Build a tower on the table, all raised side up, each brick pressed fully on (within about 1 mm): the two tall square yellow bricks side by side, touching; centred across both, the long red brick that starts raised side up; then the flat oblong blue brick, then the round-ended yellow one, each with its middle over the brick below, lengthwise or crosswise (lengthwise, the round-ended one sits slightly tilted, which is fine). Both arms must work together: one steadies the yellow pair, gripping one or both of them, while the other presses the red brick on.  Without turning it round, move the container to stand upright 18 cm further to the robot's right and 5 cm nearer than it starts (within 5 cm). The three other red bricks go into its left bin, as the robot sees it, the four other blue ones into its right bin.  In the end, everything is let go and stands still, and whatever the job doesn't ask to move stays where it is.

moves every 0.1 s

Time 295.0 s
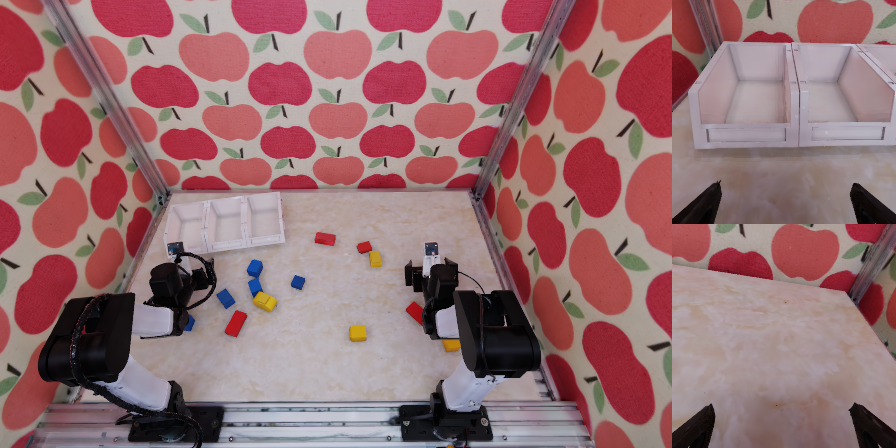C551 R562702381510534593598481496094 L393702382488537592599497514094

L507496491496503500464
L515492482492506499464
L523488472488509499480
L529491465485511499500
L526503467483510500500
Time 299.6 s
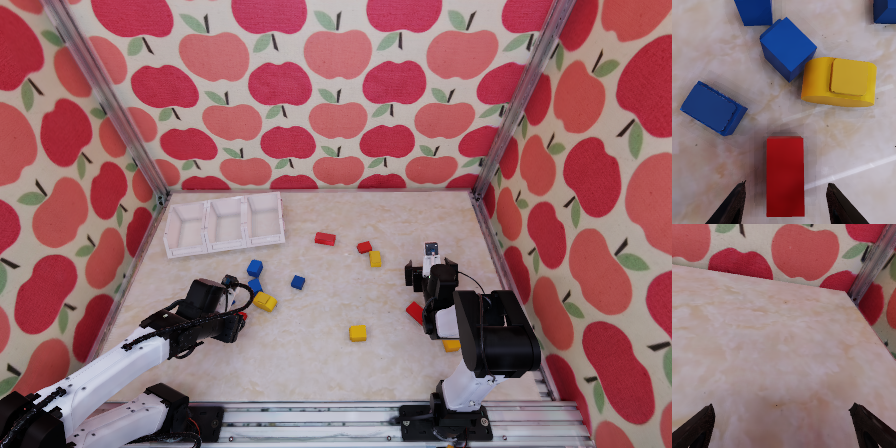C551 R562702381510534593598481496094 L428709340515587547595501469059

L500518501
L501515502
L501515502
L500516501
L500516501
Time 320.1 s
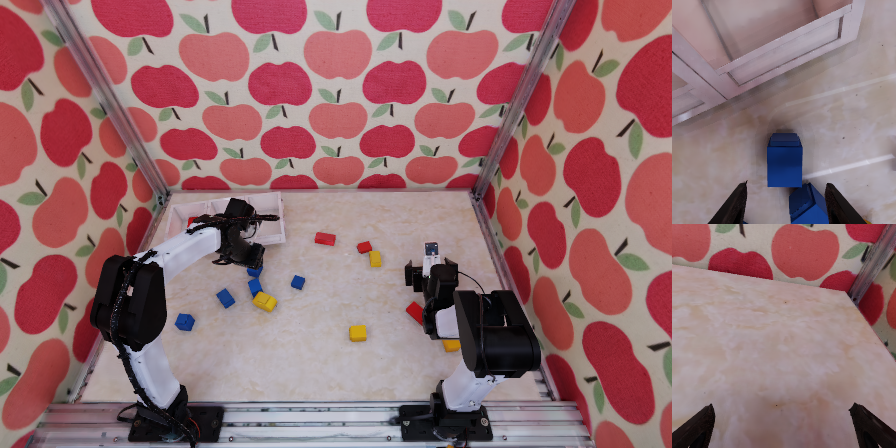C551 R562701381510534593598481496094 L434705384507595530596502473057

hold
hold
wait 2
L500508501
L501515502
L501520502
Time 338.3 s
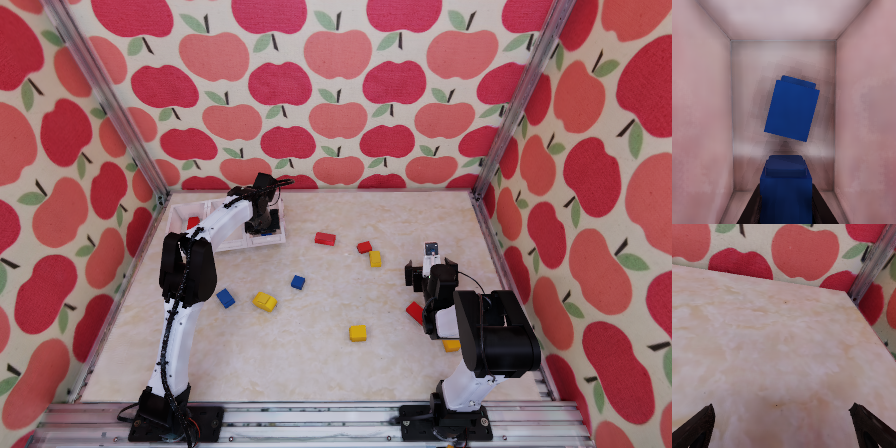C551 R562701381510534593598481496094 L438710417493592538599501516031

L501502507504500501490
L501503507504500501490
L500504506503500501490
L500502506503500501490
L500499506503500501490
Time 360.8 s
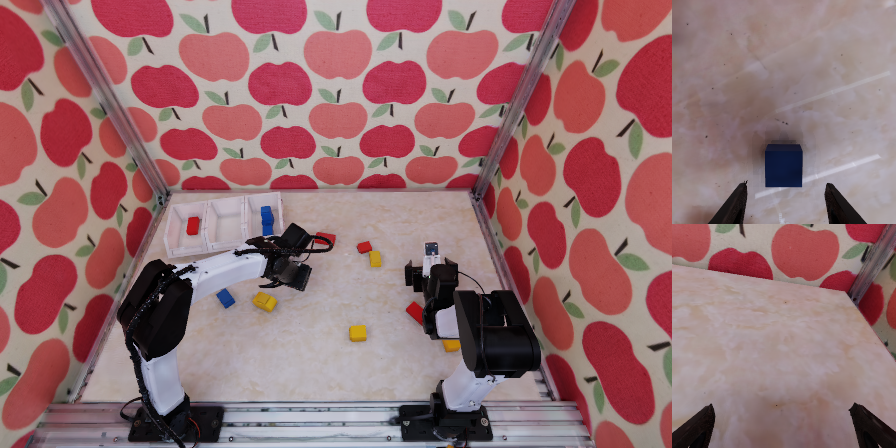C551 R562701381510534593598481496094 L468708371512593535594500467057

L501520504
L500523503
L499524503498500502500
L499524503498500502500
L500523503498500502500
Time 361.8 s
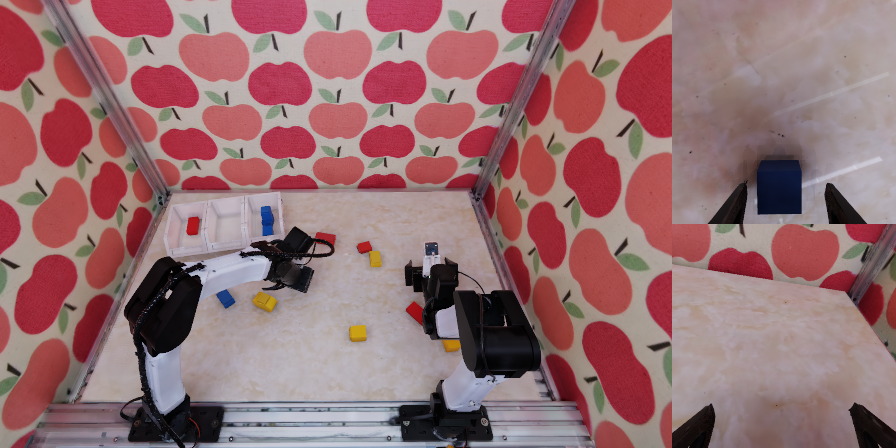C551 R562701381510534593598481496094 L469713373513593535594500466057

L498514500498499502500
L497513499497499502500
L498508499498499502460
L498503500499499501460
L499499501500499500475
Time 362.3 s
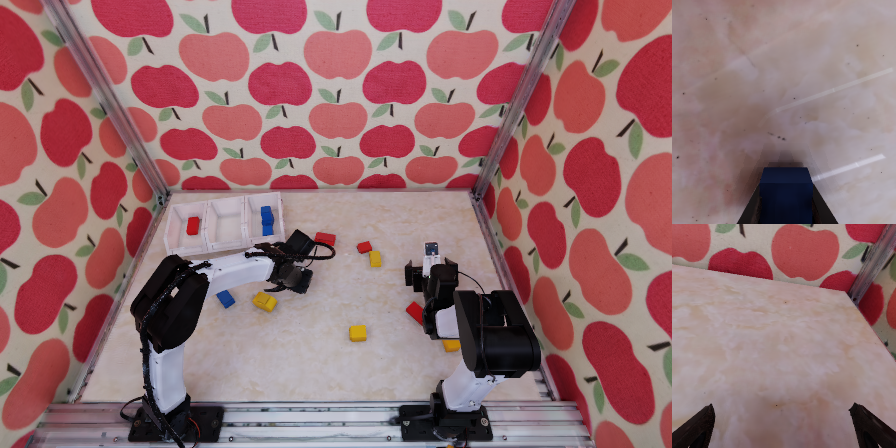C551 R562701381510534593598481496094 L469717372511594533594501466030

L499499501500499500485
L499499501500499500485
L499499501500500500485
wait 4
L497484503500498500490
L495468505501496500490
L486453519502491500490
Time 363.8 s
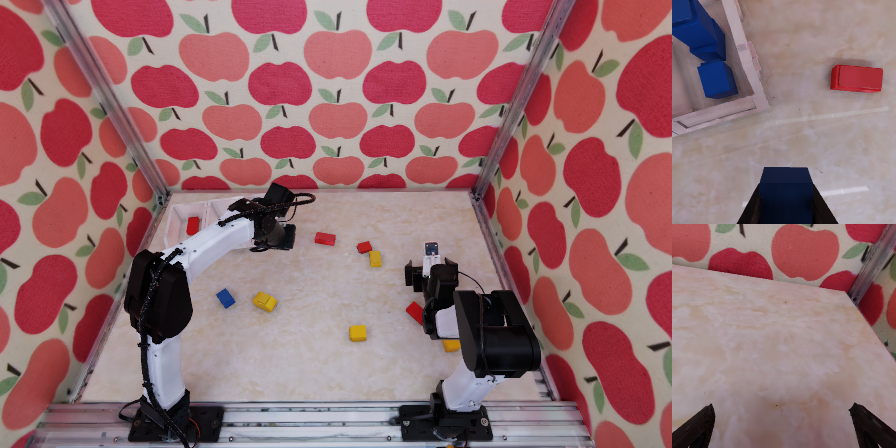C551 R562701381510534593598481496094 L456692393506591542599499489031

L471493525497487503490
L480497515497491503490
L480496520499491502490
L478496524500490501490
L475497533501488501490
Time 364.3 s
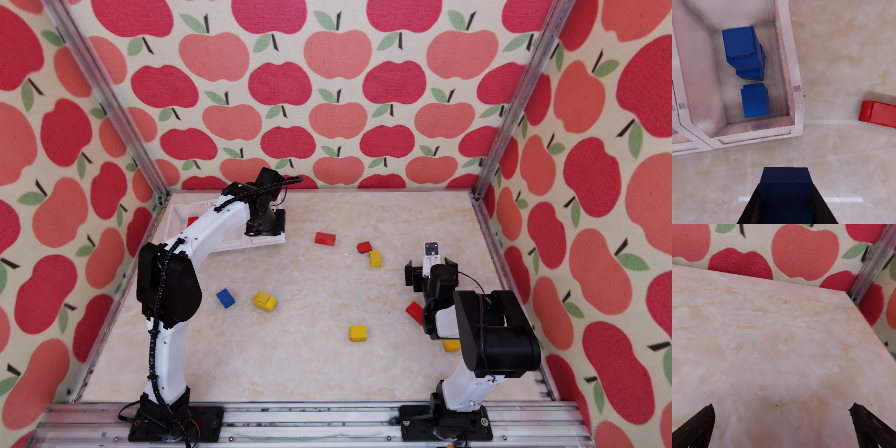C551 R562701381510534593598481496094 L448690403499591541600500502031

L479499525501490501490
L482510522500491502490
L486518521500492501490
L490518523501493501490
L491522520501494501490
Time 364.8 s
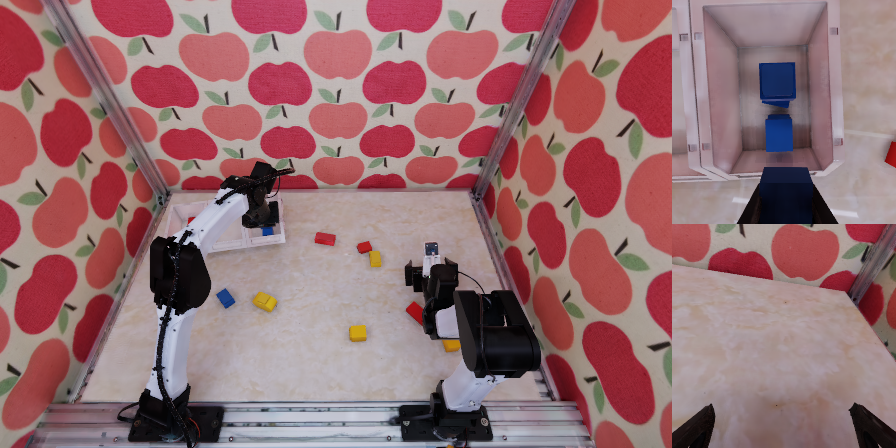C551 R562701381510534593598481496094 L441696412494592539599501512031

L494519517502496501490
L499514515503498500490
L501511515504499500490
L500510514504499500490
L500509513504499500490
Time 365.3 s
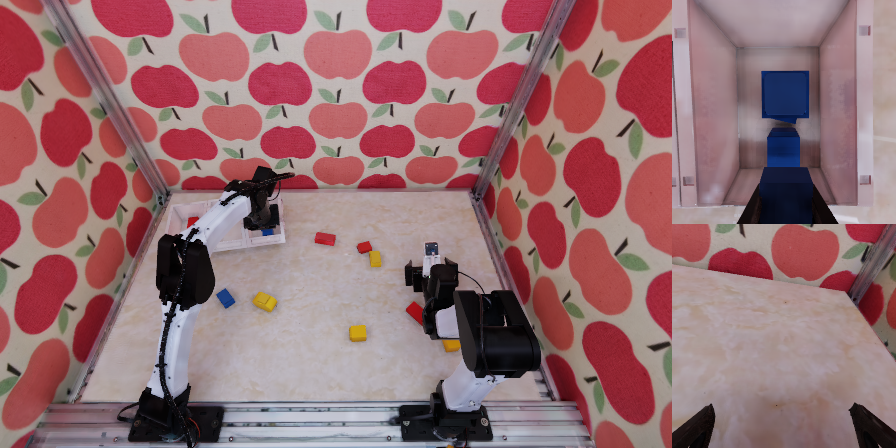C551 R562701381510534593598481496094 L440702415493592539599501514031

L499509512503499500490
L499510510
L499511509
L500510509
L501507508
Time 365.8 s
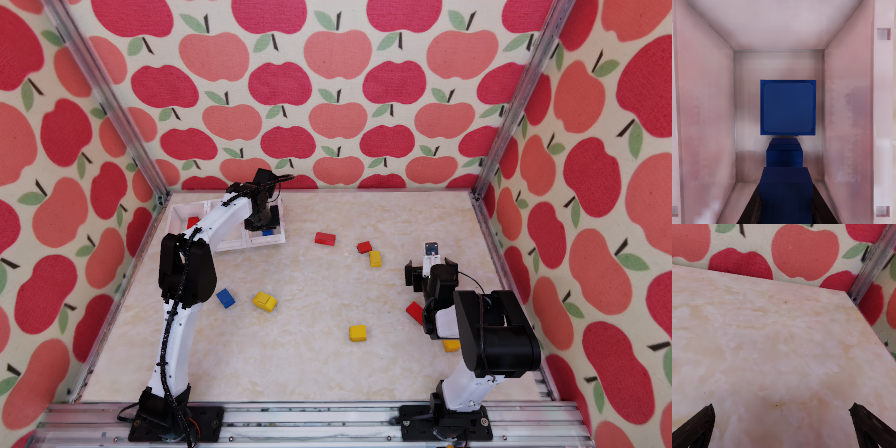C551 R562701381510534593598481496094 L439705417493592539599501515031

L501504507
L501502506
L500501506
L500501505
L500501505502500500517
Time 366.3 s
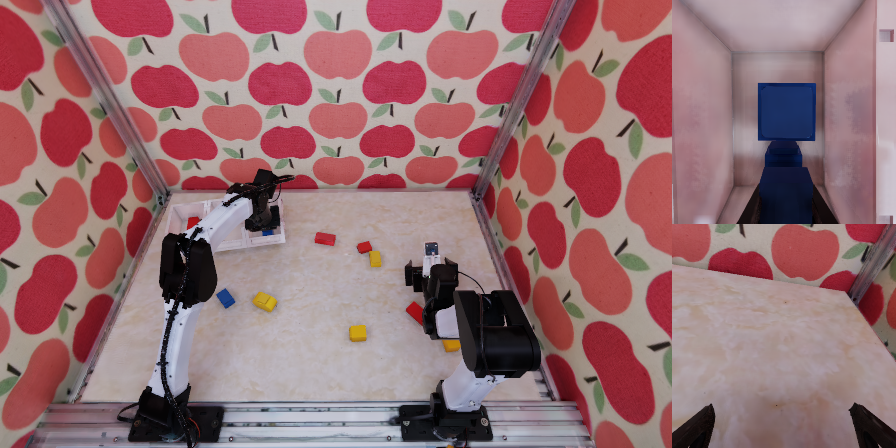C551 R562701381510534593598481496094 L439706418493592540599501515032

L500501505502500500517
L500501503501500500514
hold
hold
hold
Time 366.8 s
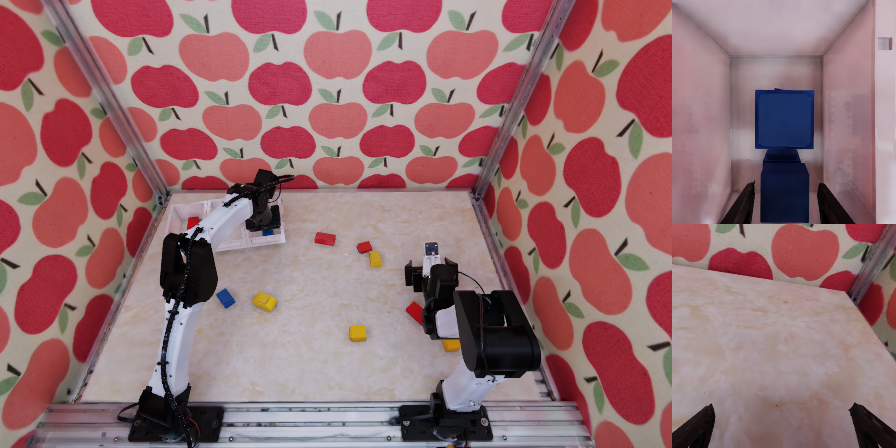C551 R562701381510534593598481496094 L439706419493591541599501515046

hold
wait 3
R498496493496496499464 L501491496
R496492486492492498464 L501483492
R494489476488486497481 L502475488
R491493468483482497500 L503466485
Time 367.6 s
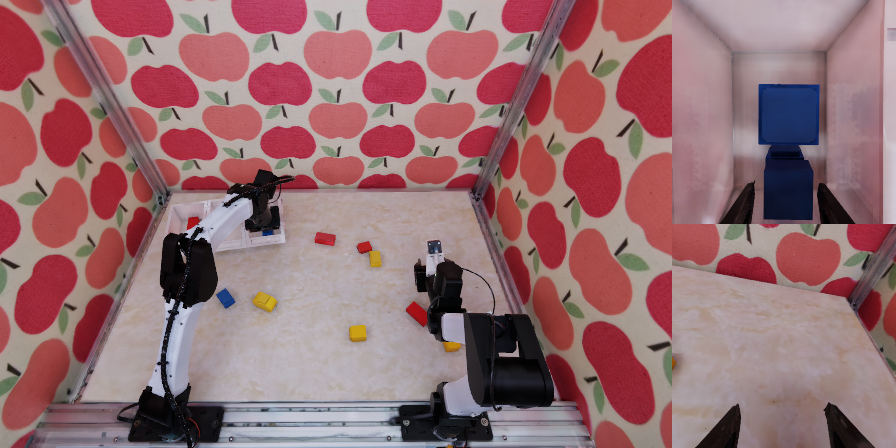C551 R563695377506536593598479502059 L439707418492592539599502515046

R487506461478478497500 L499453480502499500500
R484514458475476497500 L496440478504498499500
R484517468479481499500 L496444482505498498500
R484517471481482500500 L489449479504497498500
R485515472483483501500 L482460476502496498500
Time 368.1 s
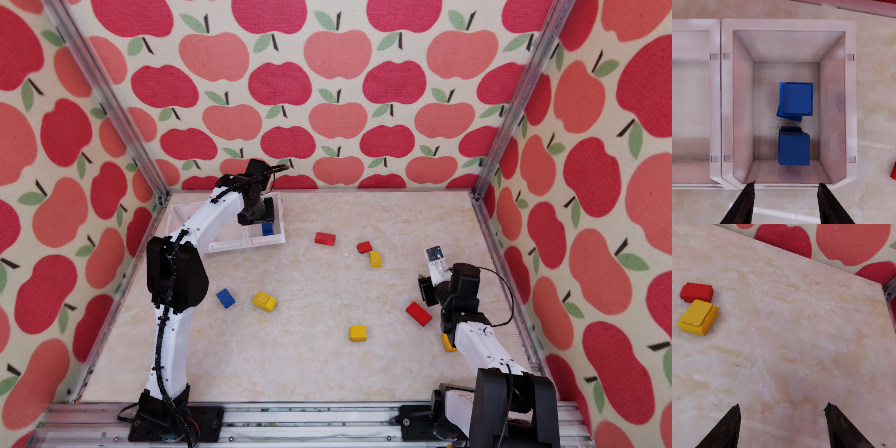C551 R560696366490554583594479525059 L437692414492590542599501516046

R487508471485483501500 L475464472500495499500
R489502478490486501500 L476467478501495499500
R487502478490485501500 L474463479502495498500
R487505475489485502500 L473463478503495498500
R487505472488484502500 L469464474502495498500
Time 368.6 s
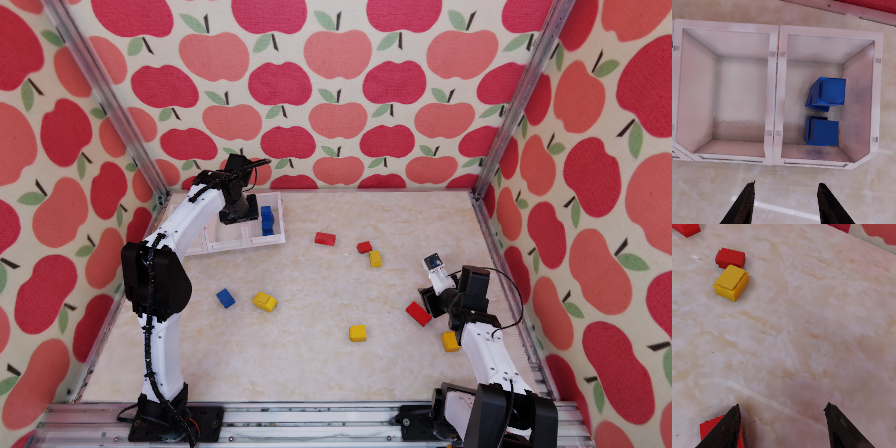C551 R559698358479565573590483541059 L426683408490590542597500523046

R488502477491486502500 L475468478502496498500
R487505477491485503500 L474469478502497498500
R487508476490484504500 L474471477502498498500
R487509473490483504500 L469472474501498498500
R488507478491486504500 L476474478502498498500
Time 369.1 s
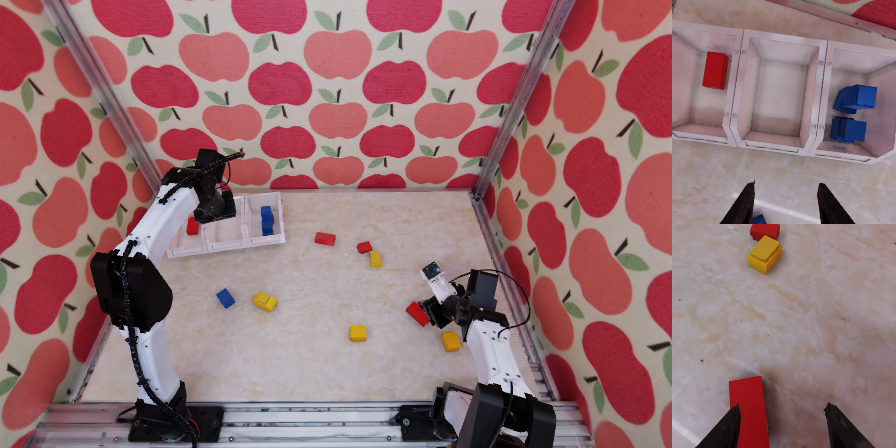C551 R558701351469572562583489555059 L413675403487589544595500530046

R487509481492486505500 L475475478503498498500
R488510484492487505500 L476480477502499497500
R490510485493488505500 L474482477502499497500
R490508487494489505500 L475481480503499498500
R491503491497492505500 L488483485503501498500
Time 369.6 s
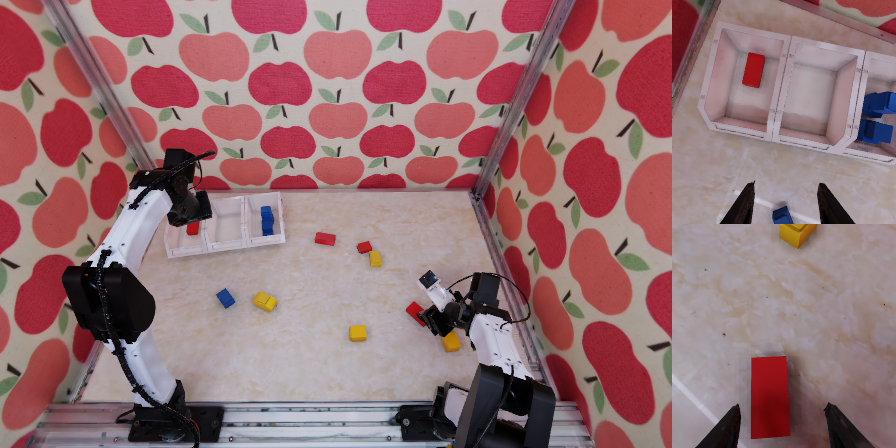C551 R556706346461576551576496565059 L400671397484588544594499535046

R492499494498494504500 L494489488503502498500
R493496496499496504500 L496494489503502498500
R494496496499497504500 L493497488503501498500
R494496497499497504500 L493494491504500498500
R494496497499498504500 L495490493505500498500
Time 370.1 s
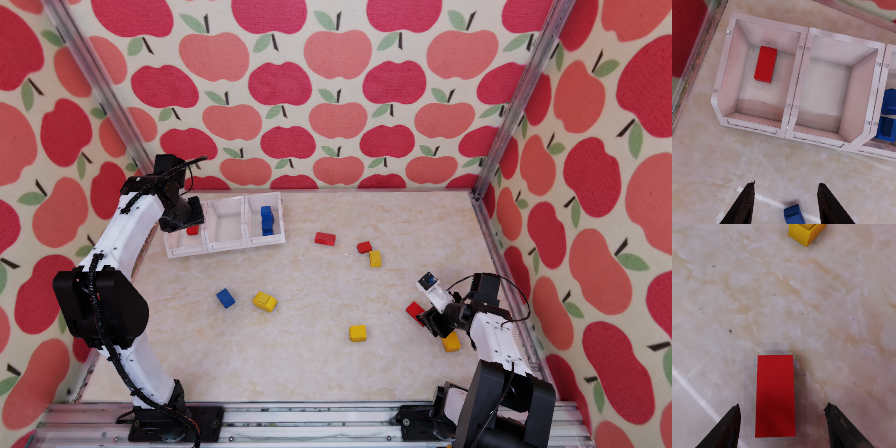C551 R555706346459576550574497567059 L396673394484589542593500536046

R495496497499498504500 L497489495506501498500
R496498497499499503500 L498490494505501498500
R498499498 L498491493505501498500
L498490494505501498500
L501489495505501497500
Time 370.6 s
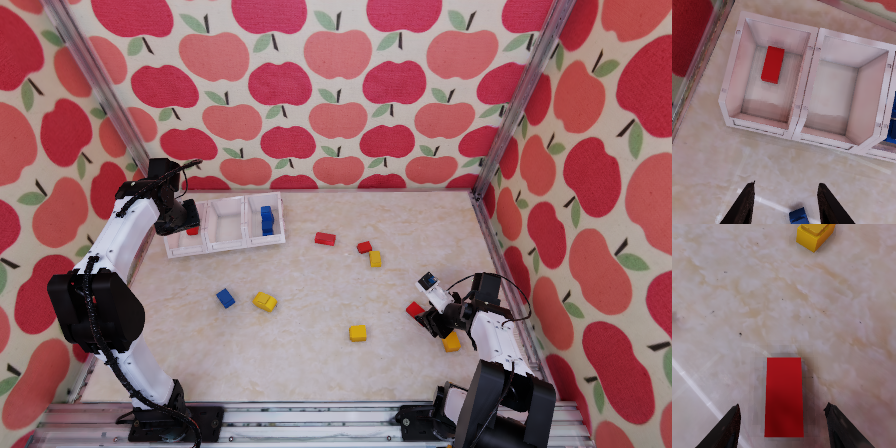C551 R554705345455575549573500568059 L393674393484589543593499537046

L503487496505502498500
L505487497505502498500
L505488496504502498500
L505488496504501498500
L505488495504501498500
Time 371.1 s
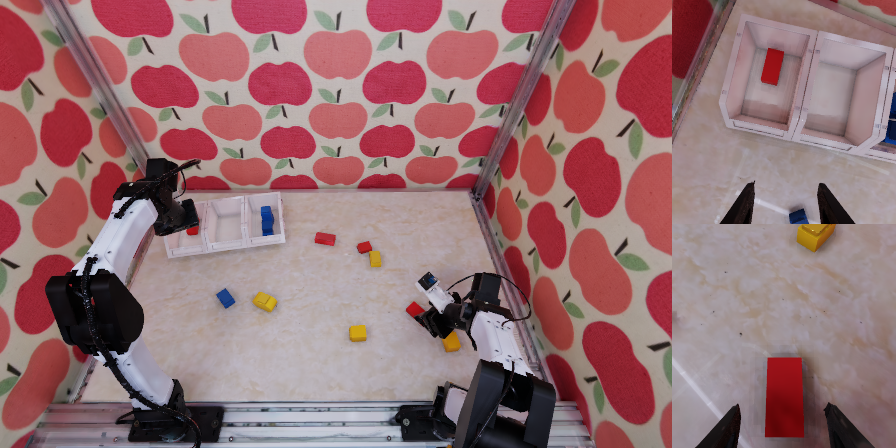C551 R554705345455575548573500568059 L393673393484588545593498537046

L504489496503501498500
L504492498
L502498500
L501502500
hold
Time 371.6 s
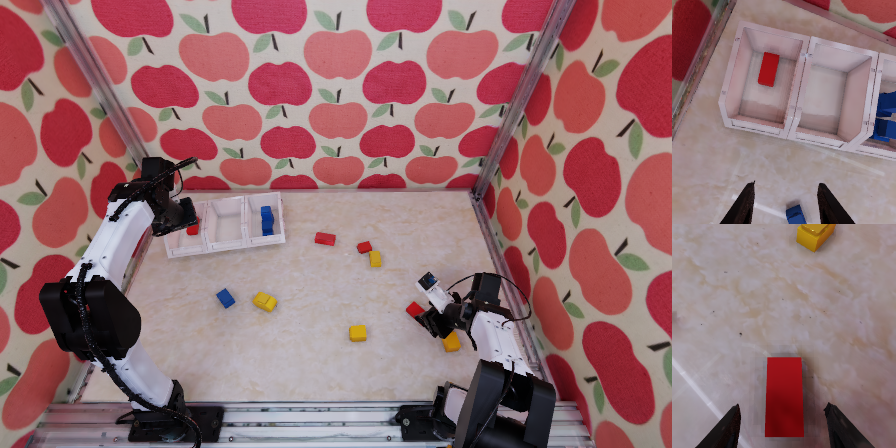C551 R554705345455575548573500568059 L394670392486587547593495536046

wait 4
R498508502
R497515504
R496520504
R494520500
R495518499
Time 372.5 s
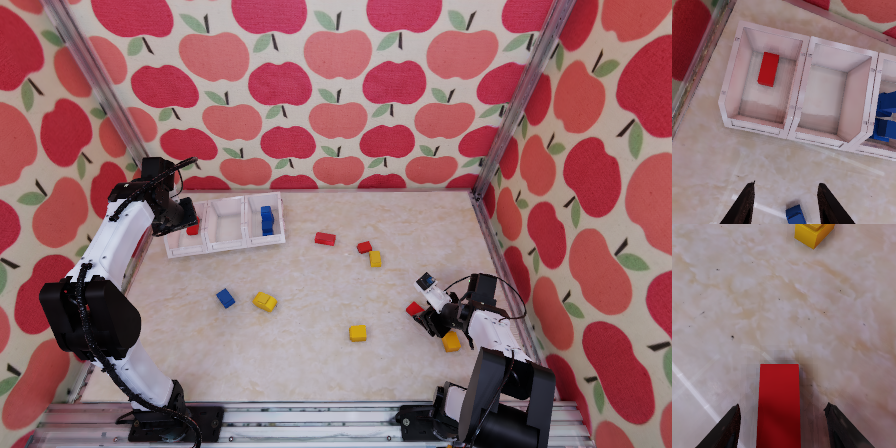C551 R554709347455575549573499568059 L394670392486587547593495536046

R496515500
R497516499
R496517498
R496516498
R496516498
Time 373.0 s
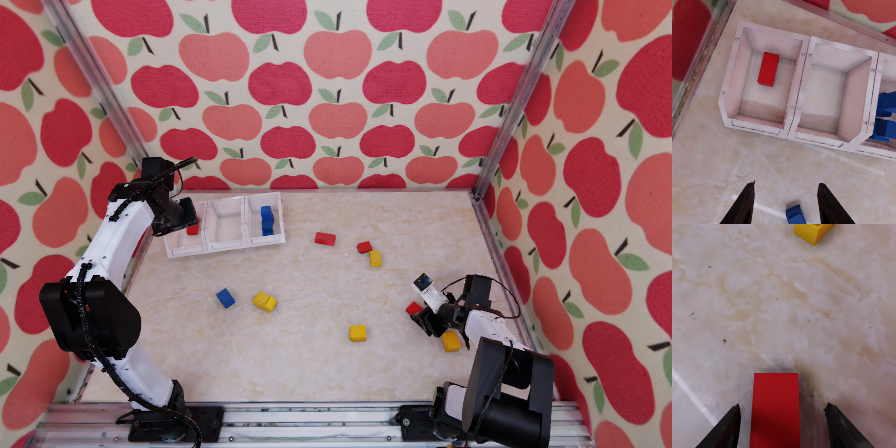C551 R553712349455574550573499568059 L394670392486587547593495536046

R497513497
R498511496
R498509494
R497509493497500499500
R497509492497500499500
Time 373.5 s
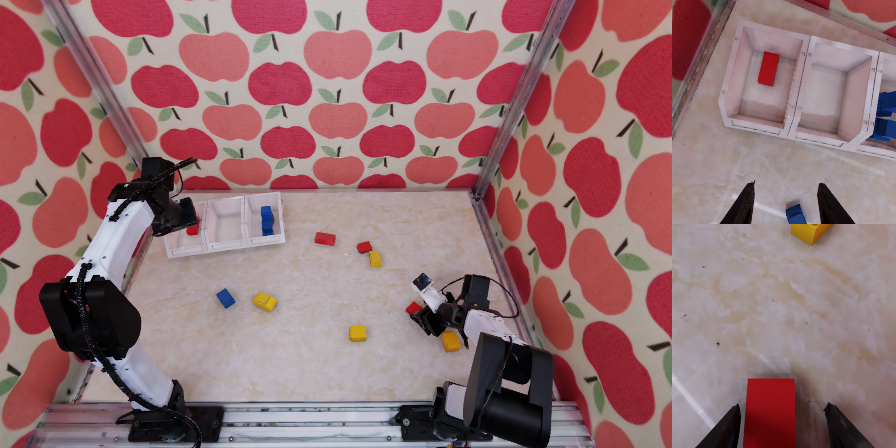C551 R553713349455574551573498568059 L394671392486587547593495536046

R497510492496500499500
R498508493497500500500
R499505496498500500460
R500502498499500500460
R500501500500500500476
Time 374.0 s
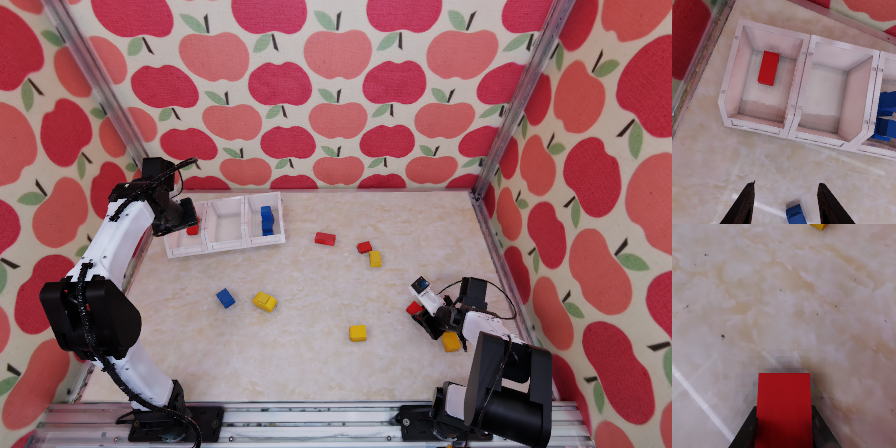C551 R552715348456575548573499568031 L394671392486587547593495536046

R500500500500500500485
R500500500500500500485
R500500499500500500485
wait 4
R494487501
R489474503
R476470507499500500490
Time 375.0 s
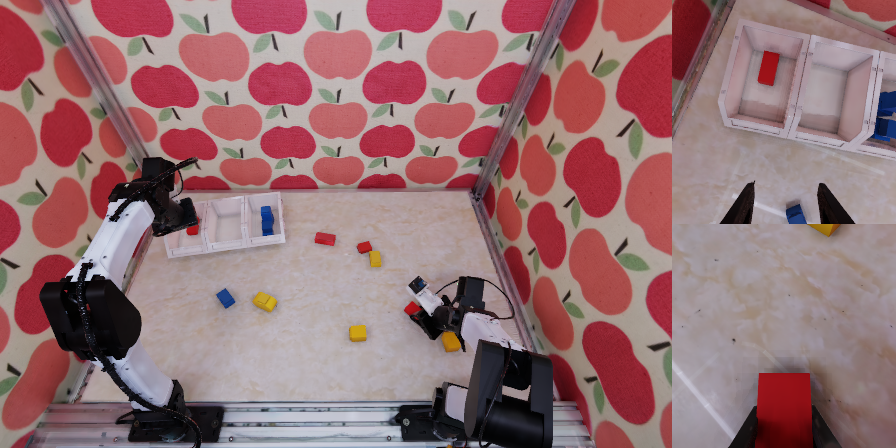C551 R549712347455576548572499569031 L394671392486587547593495536046

R469470513
R464476515498502499490
R477484511498505499490
R478484515499506499490
R474483518500507499490
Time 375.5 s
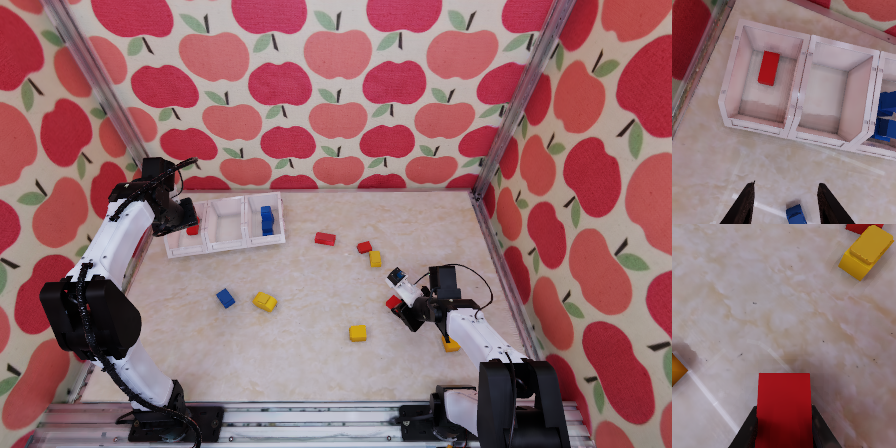C551 R536707349455578543570501571031 L394671392486587547593496536046

R464481522502505499490
R474483522502505500490
R475484524503506500490
R472484525504506500490
R460482526505504500490
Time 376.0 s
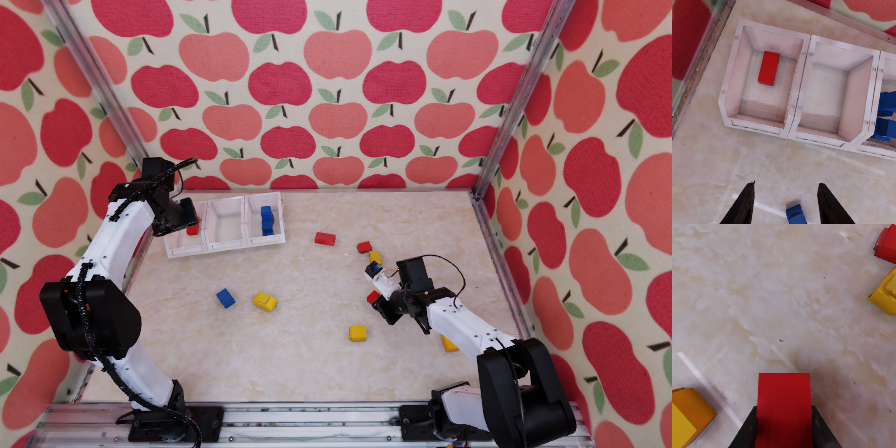C551 R522706352457581540570502571031 L394671392486587547593496536046

R470482524505504501490
R471482527505506501490
R468483527505506502490
R458484527505504501490
R467484523506503502490
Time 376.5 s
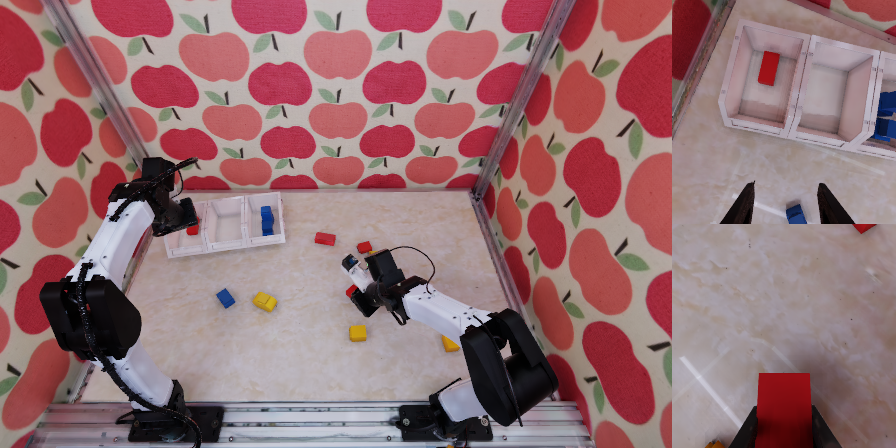C551 R509705356458581540570501571031 L394671392486587547593496536046

R468484525506504502490
R465484525506505502490
R455485527505504502490
R464484523505503503490
R466485524505504503490
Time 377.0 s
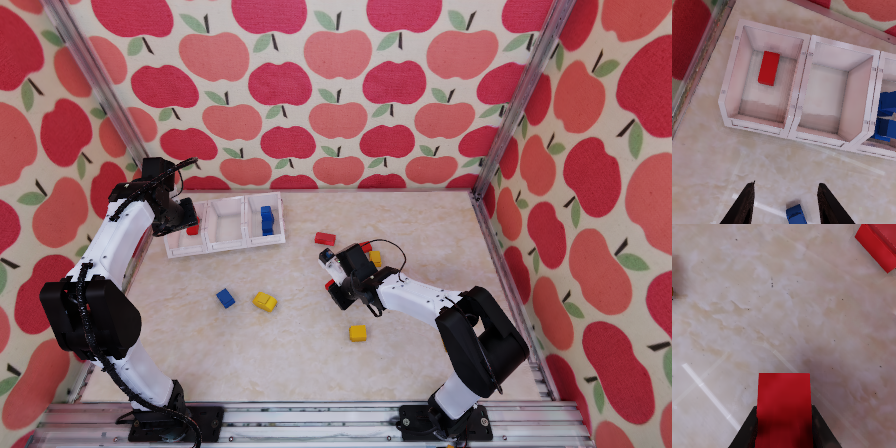C551 R495704360458581541571501571031 L394671392486587547593496536046

R464487524505504503490
R455488524505503502490
R464488519505502502490
R465488520505503502490
R464489521504504502490
